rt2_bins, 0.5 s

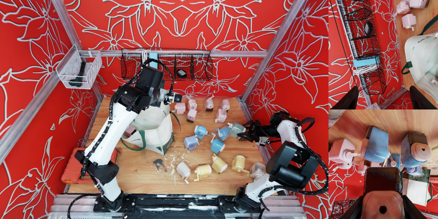R 325 -360 172, 44 59 -68, -85 52 -10, 54. L 381 95 415, 80 -19 -57, -54 17 -82, 74. Camera -135 67 880, 65 0 -76, 0 -100 0

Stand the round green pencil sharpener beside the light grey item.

0 116 105 101 128 142 110 215 142 165 106 168 129 149 48
